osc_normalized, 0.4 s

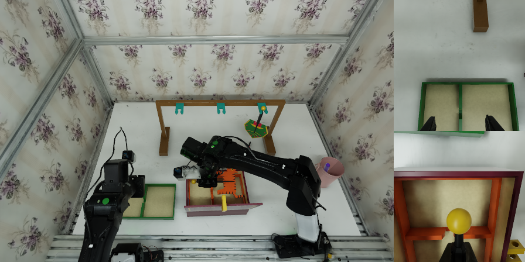R 235 35 127, 6 12 -99, 100 -8 5, 12. L 239 282 179, 63 -6 -78, -10 -99 0, 46. Camera -109 95 891, 61 -6 -79, -10 -99 0

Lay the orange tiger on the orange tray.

[0.006, 0.007, -0.005, 0.014, 0.001, -0.003, 1.00, 0.000, 0.000, 0.000, 0.000, 0.000, 0.000, 0.04]
